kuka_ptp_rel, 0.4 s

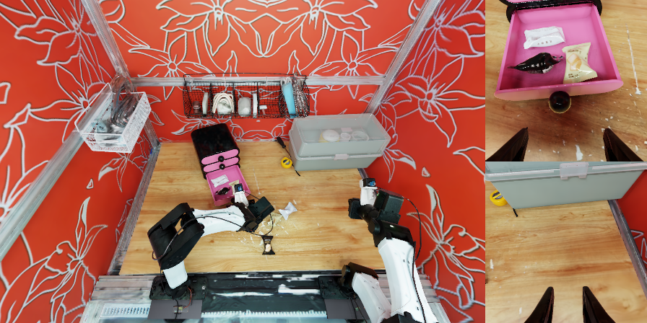R joints -18 45 35 -30 -9 -8, 265 -363 162, 76 -8 -64, -10 -99 1, 31. L joints -55 100 57 -28 -46 -62, 299 91 72, 72 24 -66, 28 -96 -4, 72. Camera -122 69 874, 64 0 -77, 0 -100 -1

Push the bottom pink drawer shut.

R: GRIP(30.1)
L: PTP_REL {A1 -0.03, A2 -0.36, A3 0.38, A4 -0.43, A5 0.47, A6 0.46}
L: GRIP(72.5)
